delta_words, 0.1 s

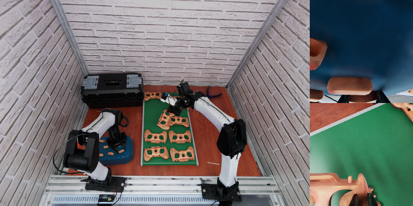R 120 752 515, -50 84 23, 41 -1 91, 12. L -158 819 282, 19 90 -40, 90 0 43, 30. Camera 900, 3 80 60, 100 -4 0

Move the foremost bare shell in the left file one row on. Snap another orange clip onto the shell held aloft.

R tipaway 0 close 12 L up 8 near 1 tipaway 0 close 30
